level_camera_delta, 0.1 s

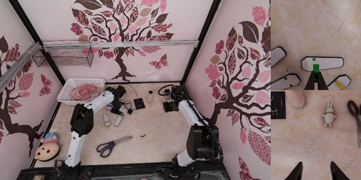R 230 755 494, -10 91 41, 97 0 23, 52. L -114 827 485, 16 98 -7, -41 0 -91, 8. Camera 894, 0 75 66, 100 0 0

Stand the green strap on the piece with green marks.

R500500500500500500501 L491521508499494501495
